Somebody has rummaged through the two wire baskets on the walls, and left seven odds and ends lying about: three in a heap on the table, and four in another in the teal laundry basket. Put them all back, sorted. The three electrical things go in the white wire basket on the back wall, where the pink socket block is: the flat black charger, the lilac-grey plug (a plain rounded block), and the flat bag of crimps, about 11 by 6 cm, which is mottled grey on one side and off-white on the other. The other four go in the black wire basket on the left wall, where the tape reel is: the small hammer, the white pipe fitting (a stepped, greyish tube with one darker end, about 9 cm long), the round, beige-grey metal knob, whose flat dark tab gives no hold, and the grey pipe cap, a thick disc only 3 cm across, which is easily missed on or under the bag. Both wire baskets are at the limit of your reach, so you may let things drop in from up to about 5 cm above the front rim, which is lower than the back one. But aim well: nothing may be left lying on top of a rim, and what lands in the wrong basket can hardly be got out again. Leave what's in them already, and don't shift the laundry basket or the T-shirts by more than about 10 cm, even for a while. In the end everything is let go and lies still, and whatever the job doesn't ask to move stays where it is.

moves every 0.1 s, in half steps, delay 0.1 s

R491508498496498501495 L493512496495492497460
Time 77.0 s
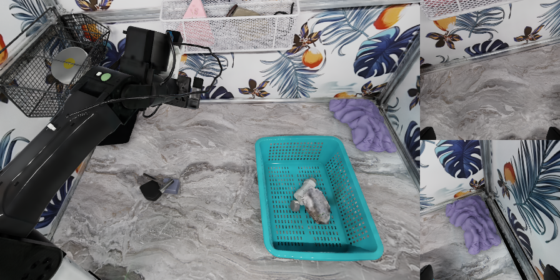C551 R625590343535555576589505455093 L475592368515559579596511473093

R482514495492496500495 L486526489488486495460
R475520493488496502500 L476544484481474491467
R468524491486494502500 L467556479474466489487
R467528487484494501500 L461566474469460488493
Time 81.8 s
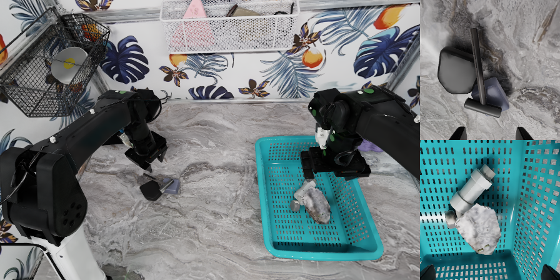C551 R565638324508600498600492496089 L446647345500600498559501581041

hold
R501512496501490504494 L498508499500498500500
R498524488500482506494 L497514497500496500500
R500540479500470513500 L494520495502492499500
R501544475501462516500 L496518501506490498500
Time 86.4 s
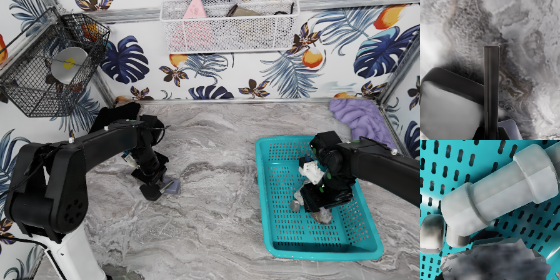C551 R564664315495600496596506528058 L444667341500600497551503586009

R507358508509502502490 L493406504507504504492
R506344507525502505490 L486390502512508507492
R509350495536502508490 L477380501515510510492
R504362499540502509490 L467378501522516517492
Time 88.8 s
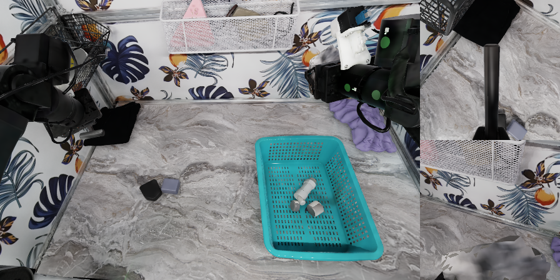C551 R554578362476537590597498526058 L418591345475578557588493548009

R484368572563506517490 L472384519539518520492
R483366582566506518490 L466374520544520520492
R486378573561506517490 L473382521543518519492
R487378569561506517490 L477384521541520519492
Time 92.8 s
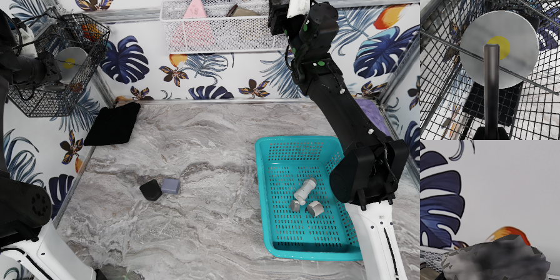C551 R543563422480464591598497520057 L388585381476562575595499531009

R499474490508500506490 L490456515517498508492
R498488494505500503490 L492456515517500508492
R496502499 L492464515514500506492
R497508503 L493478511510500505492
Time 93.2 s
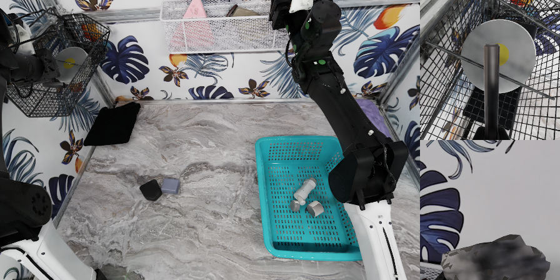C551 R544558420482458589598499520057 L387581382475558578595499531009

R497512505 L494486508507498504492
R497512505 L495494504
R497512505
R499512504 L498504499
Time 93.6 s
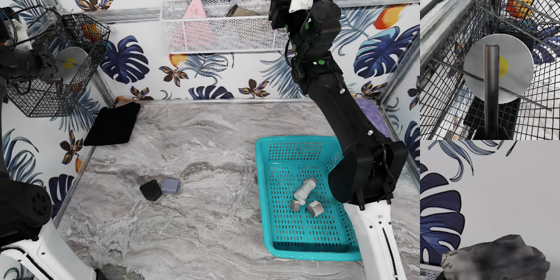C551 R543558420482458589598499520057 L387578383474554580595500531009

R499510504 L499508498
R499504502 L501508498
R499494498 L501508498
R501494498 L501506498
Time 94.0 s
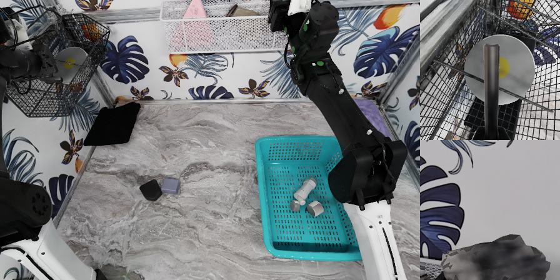C551 R543560421481460590598499520057 L386579383474555580595500531009

R501492498
R501492498
R501492498 L501494498
L501494498
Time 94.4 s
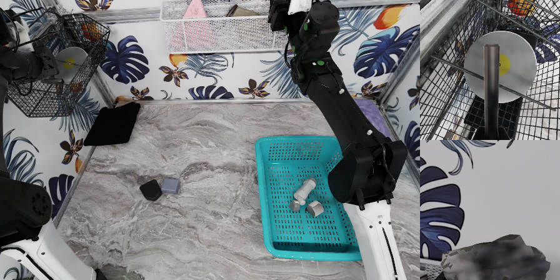C551 R543559420482459590598499520057 L386580383474555579595500531009

R501504502 L501494498
R499506502 L501494498
R499506502 L501494498
R499504502 L501494498
R499504502 L501494498
L501494498
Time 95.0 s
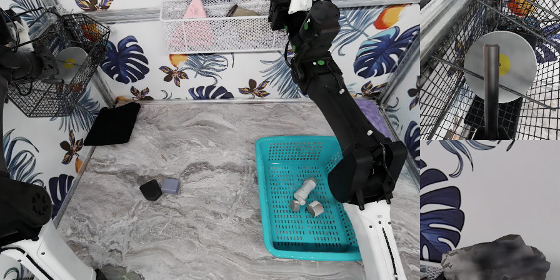C551 R543560421481460590598499520057 L386580383474555579595500531009

L501494498
R501494496 L501494498
R501492496 L501494498
R501494496 L501494498
R501492496502500501522 L501494498500502500540
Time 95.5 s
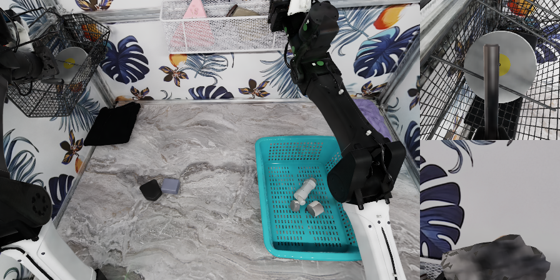C551 R543560421481461590598499520057 L386580383474555579595500531009

R501494496502500501522 L501494498500502500540
R501490496502500501519 L501496498500500500540
R501492496 L501506498498500499521
R500488494 L502512499496500499514
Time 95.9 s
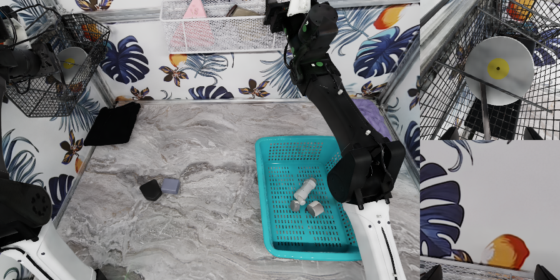C551 R543561421481460590598499520078 L386578383473554580595500531064

R500488494 L500514500
R501490496 L500514500
R501490496 L500512500
R500488494 L500512500
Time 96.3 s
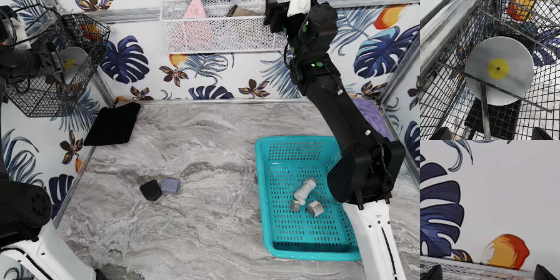C551 R543561421481460590598499520078 L386578383473554580595500531068

R500488494 L500512500
R500488494 L500510500
R504468480504500501500 L508500485500502500500
R505450467509500502500 L516490470
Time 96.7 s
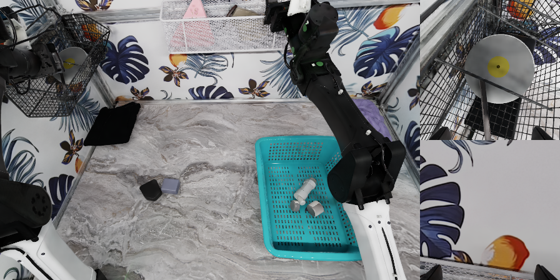C551 R543560421481460590598499520078 L387579382474555579595500531068

R509450452502500501500 L528478452504504501500
R510454443498500501500 L535458444511506503500
R512474430487500498500 L543452435514506504500
R514484421482500497500 L546448436518506505500
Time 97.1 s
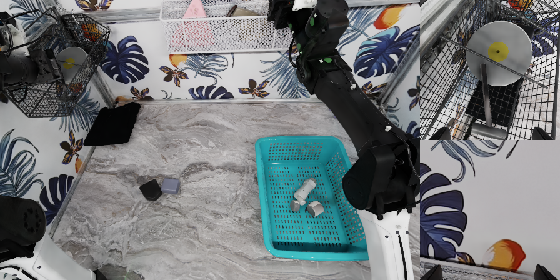C551 R544555412481464591598499520078 L390577372474555579595500531068

R515506418473500493500 L549462446511500501500
R514522421469500493500 L551476455503494495500
R511538440466500491500 L543492469498490492500
R508562450461498489500 L539512461490484486500
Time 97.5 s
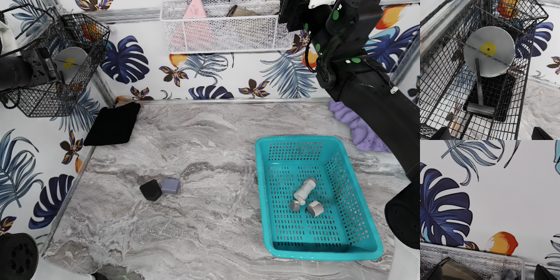C551 R547551396480474595598499520078 L398571364475552582595499530068

R508584456454498486500 L538512451487480485500
R505592467456496486500 L534504452490482486500
R506592463456496486500 L537500447492480486500
R507592454456496486500 L537502443490478486500
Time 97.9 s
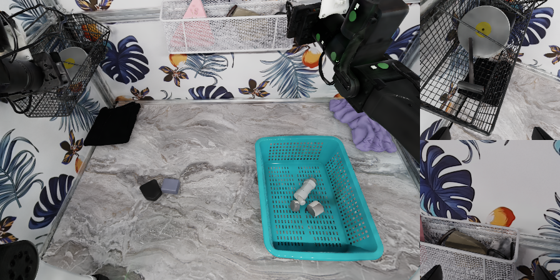C551 R549558387479492597598498521078 L404573359473559576593495537068

R506586458458496485500 L535506450490480486500
R509584453458494485500 L534514452490478486500
R510586449458494483500 L532524453487474485500
R507588454458494485500 L527524459488476487500
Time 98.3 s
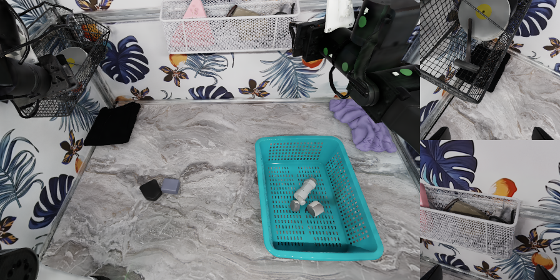C551 R550566378477510597597496523078 L411575353471565571589491544068

R506590450456494486500 L528530462487476485500
R509592447456494484500 L527532463487474485500
R509590452458494485500 L524532470488478487500
R509592447456492486500 L525540472488476487500
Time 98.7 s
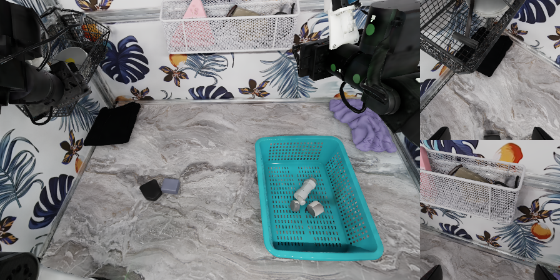C551 R552574369477528593597494525078 L417579348471571564585488552068

R510594443454492486500 L524548476486474488500
R510588449457494488500 L523548479486478489500
R513592446456494486500 L522562483482478489500
R515596444454494485500 L521572487480476489500
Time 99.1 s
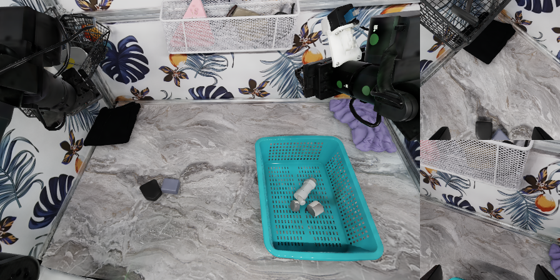C551 R553582361477544587596494529078 L422584345471576559579484560068

R514590450457494488500 L521568492483478491500
R515592445457494488500 L523574493480478489500
R516596443454494486500 L524578495480476489500
R516588447459494487500 L522572496483478491500
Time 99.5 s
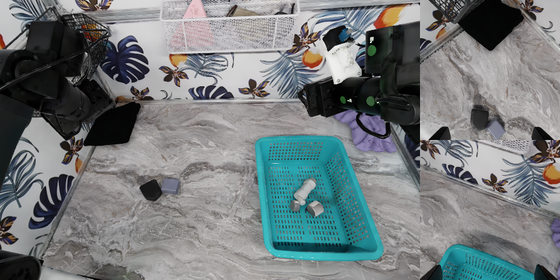C551 R554592352479560577595493532078 L426592344472581551572483567068

R518588447457496488500 L524576495481478491500
R518594442454496486500 L525578493480478489500
R518586449457496488500 L525570493483480491500
R518586449459496487500 L531580491480480487500
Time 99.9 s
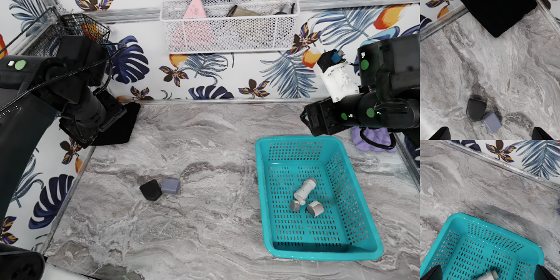C551 R556602345481574565593493535078 L429601343472586543564484575068

R519586451459496487500 L539588491478478483500
R521590450457496488500 L543598491475476480500
R522592448456498486500 L548602492475474480500
R523594449454498486500 L548602494477472478500
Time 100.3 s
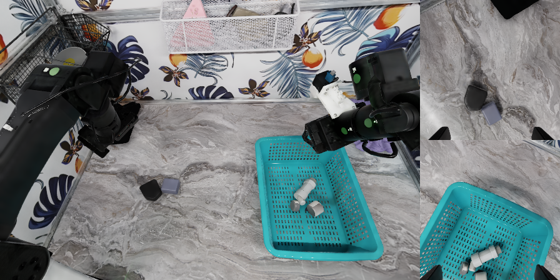C551 R557610338483583553592494538078 L434612342475591532555486582068

R523598449454498486500 L548598492479472477500
R523598449454496485500 L549598490479472477500
R522600448452496485500 L551600489477474478500
R523596449452498485500 L550598487477474480500
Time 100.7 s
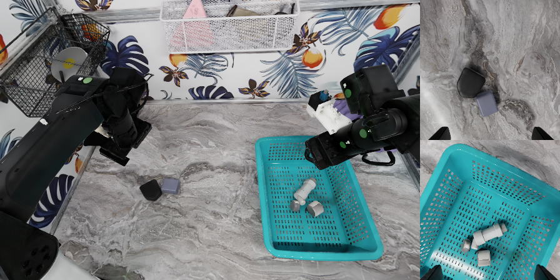C551 R559621331487592538591496541078 L440625342482596522543487590068

R522594448452498485500 L550600487475474480500
R524592447454498485500 L550596485475474480500
R520576454461498487500 L540578486480478483500
R519570457463498488500 L537572483481480485500
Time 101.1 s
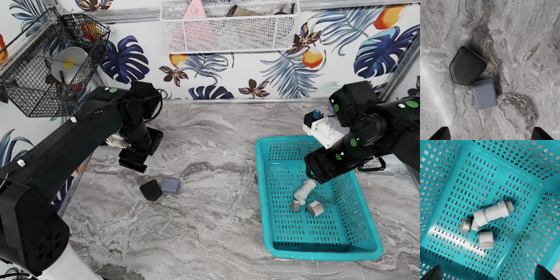C551 R561631325492597523591498542078 L446637342489599512531492595068

R517562459466498489500 L532564482481484487500
R516558462468498491500 L528560483482486489500
R514556462468498491500 L526558482481488491500
R513550467471498492500 L523552479481490493500
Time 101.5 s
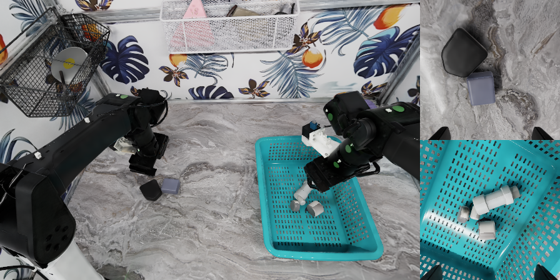C551 R562636322495599515591498542078 L450643342495600509524493597068

R513546467471498492500 L520548477482490495500
R514544469472498491500 L518544476482492497500
R512542469473498493500 L514542477482494497500
R512540469473498493500 L513542475482494497500
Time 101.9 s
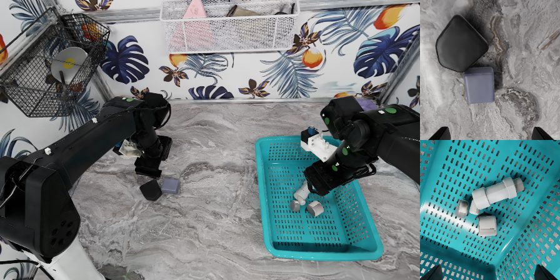C551 R563638321496599511590499543078 L452647342499600507520494598068

R511540467473498493500 L513542475482494497500
R511540467475498493500 L511542474483494499500
R510536470477498494500 L509536474483496499500
R511530474479498494500 L507532475484498501500
